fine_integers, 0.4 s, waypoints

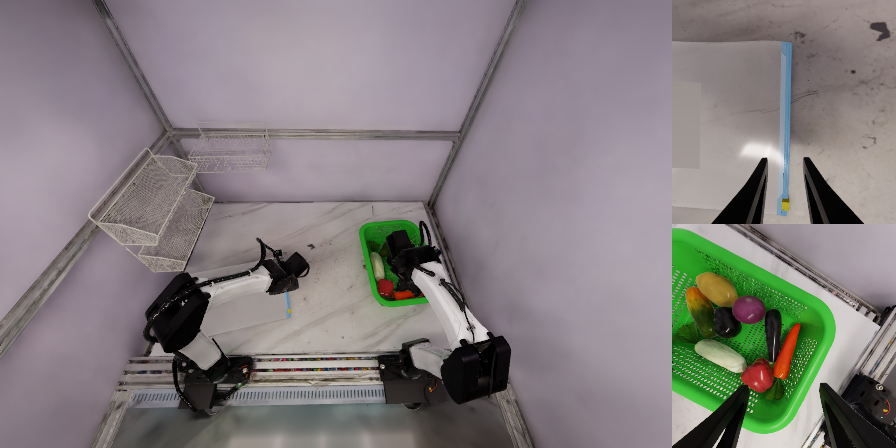R 229 -319 179, 24 -36 -90, -82 -57 1, 72. L 273 125 64, 39 13 -91, 25 -97 -3, 33. Camera -122 -47 911, 63 -3 -78, -2 -100 2
22866,-31872,17947,25389,-13297,5712,7195,27297,12513,6355,-29644,-3732,-6387,3318

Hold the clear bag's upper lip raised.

26278,-30917,20305,27811,-9260,6056,7776,29210,12695,1895,-29896,-3583,-6450,3236
